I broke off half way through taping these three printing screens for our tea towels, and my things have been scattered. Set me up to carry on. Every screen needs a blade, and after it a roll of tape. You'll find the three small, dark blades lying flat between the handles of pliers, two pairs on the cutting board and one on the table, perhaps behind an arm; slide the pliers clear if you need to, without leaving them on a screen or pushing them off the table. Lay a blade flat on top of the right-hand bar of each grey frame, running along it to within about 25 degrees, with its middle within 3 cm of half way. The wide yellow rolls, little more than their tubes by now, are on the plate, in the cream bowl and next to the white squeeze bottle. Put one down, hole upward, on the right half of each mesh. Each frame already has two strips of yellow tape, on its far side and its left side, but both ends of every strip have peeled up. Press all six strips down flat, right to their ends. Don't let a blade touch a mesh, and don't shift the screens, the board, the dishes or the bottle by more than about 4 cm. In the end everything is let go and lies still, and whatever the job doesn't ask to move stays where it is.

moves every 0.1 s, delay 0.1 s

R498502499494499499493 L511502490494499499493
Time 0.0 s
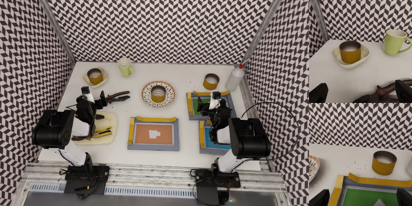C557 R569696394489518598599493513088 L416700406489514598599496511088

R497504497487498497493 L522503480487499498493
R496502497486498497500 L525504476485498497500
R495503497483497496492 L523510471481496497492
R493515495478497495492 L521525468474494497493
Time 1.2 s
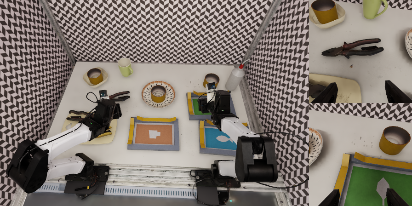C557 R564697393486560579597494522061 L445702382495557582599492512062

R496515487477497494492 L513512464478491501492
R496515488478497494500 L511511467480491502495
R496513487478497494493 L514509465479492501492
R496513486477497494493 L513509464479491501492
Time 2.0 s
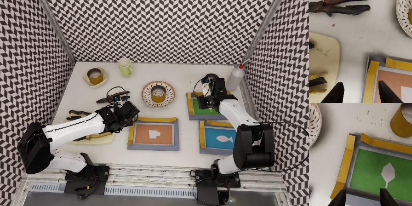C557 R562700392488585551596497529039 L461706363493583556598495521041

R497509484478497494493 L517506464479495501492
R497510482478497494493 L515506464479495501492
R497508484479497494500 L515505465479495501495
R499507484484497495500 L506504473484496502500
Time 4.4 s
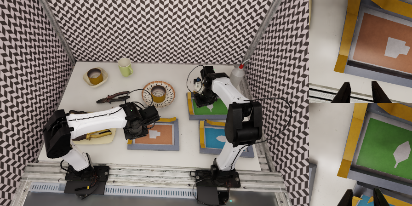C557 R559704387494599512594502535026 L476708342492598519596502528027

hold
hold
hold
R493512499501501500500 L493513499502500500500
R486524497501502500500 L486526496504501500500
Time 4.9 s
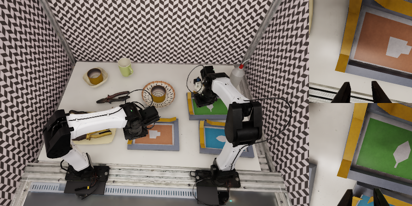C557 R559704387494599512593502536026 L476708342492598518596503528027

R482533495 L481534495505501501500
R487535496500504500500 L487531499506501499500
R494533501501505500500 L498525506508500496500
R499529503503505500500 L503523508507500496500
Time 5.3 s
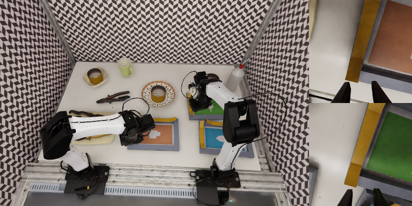C557 R554712385494599510593502537026 L469719339487598518596507527027

R501527503503504500500 L504522508506500496500
R500524503502503500500 L504519507505500497500
R500521503502502500500 L502519506504500498500
R501518501 L501516505503500499500
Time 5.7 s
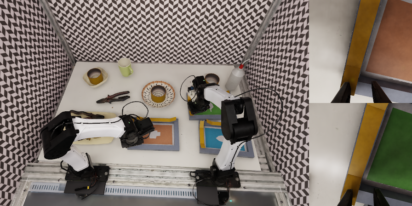C557 R554720386494599513594501535026 L470725340491597521596503527027

R501516498 L500514504503500500500
R501512498 L499510504
R502511497 L499510504
R502511496 L499510504
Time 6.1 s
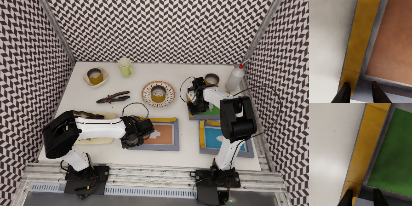C557 R554722386494599513594501535026 L470726340491597522596503527027

R502512496 L499510504
R502495496 L499494504
R502478496500502498500 L499479504503500499500
R501472510500502498500 L499473518503500498500
R500468526501502498500 L499469531503500497500
R501475528502502498500 L498473533503500498500
R504492527498502497500 L496482537
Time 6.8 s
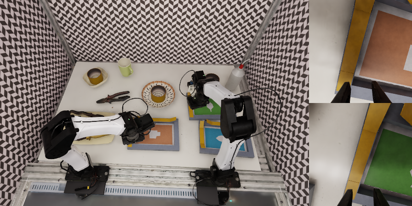C557 R552713393494598517594499535026 L472721345493597523596500529027

R507505524495502497500 L496490537501504500500
R506506531496502497500 L496495543500504500500
R506503536498502497500 L498497545500504499500
R507500537499502497500 L503495547500505498500
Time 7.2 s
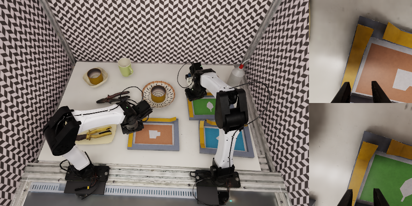C557 R551713404496599516594498535026 L470719357492597524595500531027

R508499537499501497500 L506494547501505497500
R509509529498501497500 L505502538501505497500
R509518520497501498500 L504511529501505497500
R509526507496502498500 L503518516501505498500
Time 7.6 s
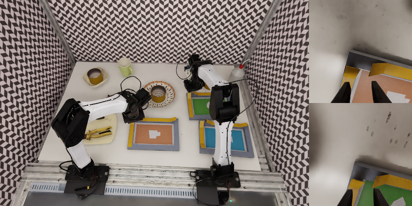C557 R551714419497598517594496535026 L471720371493597524595499530027

R508529501497502498500 L504520510501504497500
R508525500 L503518506501503497500
R508526499 L501519504
R507525499 L501516503
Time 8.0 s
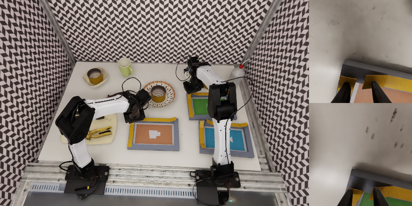C557 R552720419498599516594496535026 L472725373495597525596498528027

R507523499 L500514502
R507519499 L499512501
R507517497 L499513501
R507517497496501505500 L498513501497501505500
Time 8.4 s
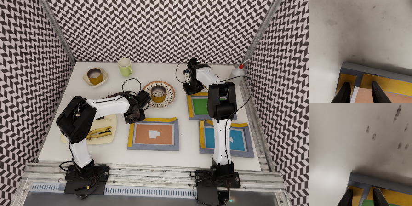C557 R552721419498599516594496535026 L472726373495597525596498528027

R506517497494501511500 L498513501495501511500
R506517497494501510500 L498512501496501510500
R506516497495501507500 L496512500497501508500
R504501496496501502500 L494495498498500504500
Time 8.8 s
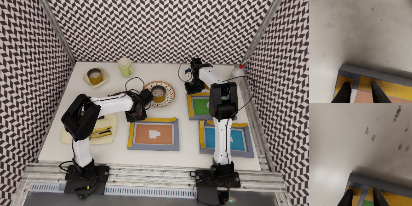C557 R553721420490598515594504534026 L473726374490597524596504527026

R504485495496501500500 L495478498
R513478496497501500500 L509474498499500502500
R522474496 L524472499
R527478495 L531477499
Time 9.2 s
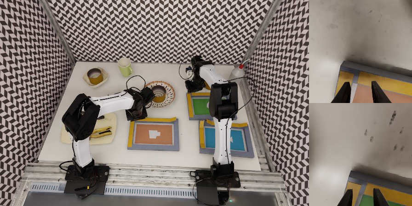C557 R554717420491599514594504535026 L476720374490597523596504527026

R535483494498501499500 L534488497499499501500
R538486496 L532496496498498502500
R541489497 L535498497499498502500
R532489498 L526497497
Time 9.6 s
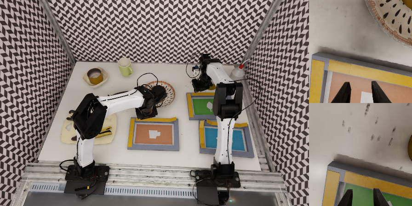C557 R564716420492599511594504533026 L488718374491597523597503525026

R532489498 L527496498
R531489499 L528496499500497501500
R536489499502499500500 L536496501
R529489500 L527498499
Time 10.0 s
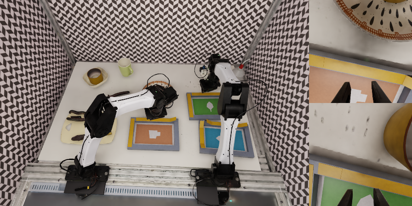C557 R575715419493599510594503533026 L502718373492597523597502526026

R531490500 L526498498
R532491499 L526497498500498502500
R537493500 L535497499
R531496498 L525498498
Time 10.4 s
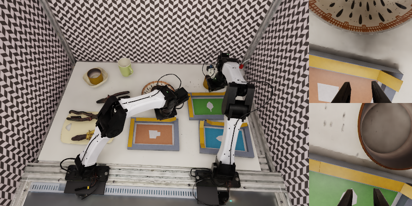C557 R585713420494599513594502533026 L514718373493597524596500526026

R534500497500499501500 L515504496499499503500
R535504496 L506510497499499504500
R537505497 L506512500499499503500
R532513498499499501500 L504518500
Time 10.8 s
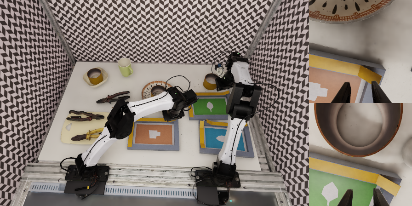C557 R597712420495599514594500533026 L520720372493597523596501526026

R524520496 L501520499
R510526496 L500521500
R503531498 L499523501
R500532499 L500520501
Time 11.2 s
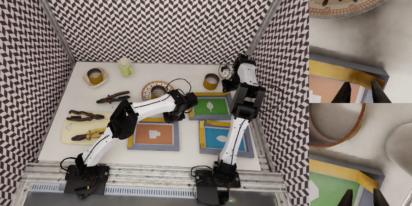C557 R603716418495599513594500533026 L521725372492597523596502527026

R500530500 L500519501
R501525500 L499515501
R500522500 L499515500
R500517499 L499516500
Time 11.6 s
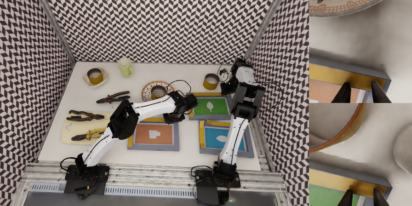C557 R603721418495599513594500533026 L521726372492597524596502526026

R500517497 L499516500
R499517497 L499501500499507501500
R499517497 L498487500499515502500
R499500497 L498473501499523501495
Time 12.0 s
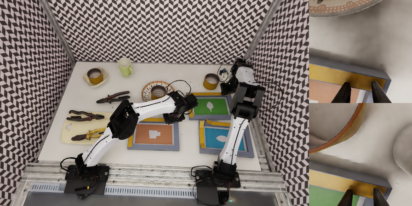C557 R603721419495599514594500533026 L521726372492597524597502523026

R499482497498502502500 L497459502499527500495
R500469491499503502500 L485456508499528499495
R501459486499503502500 L475455515500528498500
R501466480498503502500 L472464518501523498500
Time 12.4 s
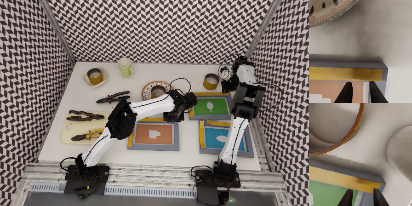C557 R603717419495599513594500533026 L518720372496597524600505498020

R502468469499503502500 L471476522501521497500
R506469462502503501500 L473486521501521497500
R508474452502504501500 L473490519500523497500
R508480468504503501500 L484486516501518496500
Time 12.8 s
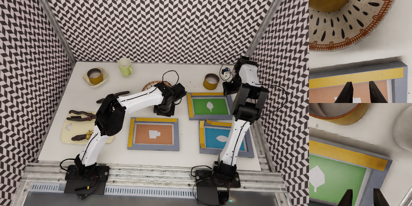C557 R603711407494599509595503531026 L506718379497598522598507482020

R508485472505502500500 L485483518503518494494
R507489470505501500500 L483482518503519494494
R506491459503501501500 L475484520502521495500
R507487472505501501500 L482483519503516495500
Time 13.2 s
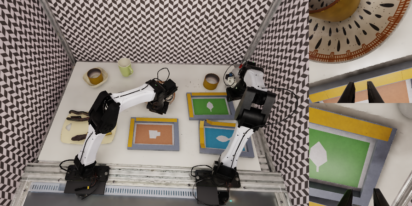C557 R604710398494599508595503530026 L501718383501598521595506469015

R507485474506501500500 L481484520503516495500
R506488470505501500500 L481485517503519495500
R505491458504501501500 L476485518502521495500
R505490469504501501500 L482484516503517495500
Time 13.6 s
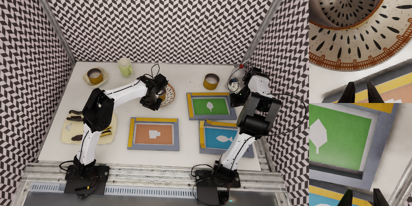C557 R606708387494599509596503529026 L493718389504598519590505456015

R505489470505501500500 L481484518503517495495
R504491468504501500500 L480485517503519495495
R503493457503501501500 L475486519503521495500
R504492468503501501500 L481485515503516495500
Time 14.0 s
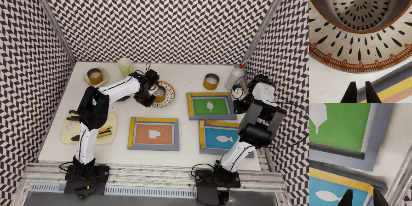C557 R608706374495599511596502527026 L484718395508598517582504443010

R504492469503501501500 L480484516504517495500
R502494465 L481484516504519495500
R501496454 L476484518503522495500
R500494464 L482484515503517495500
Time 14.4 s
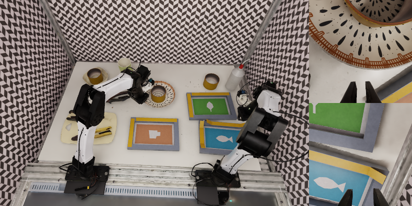C557 R610704364496599512597501525026 L476719400511598516573503432010

R497495480 L477484518503518495500
R494498492 L476484520503521495500
R493501494 L477485520503522495500
R493501494 L472489521502523496500
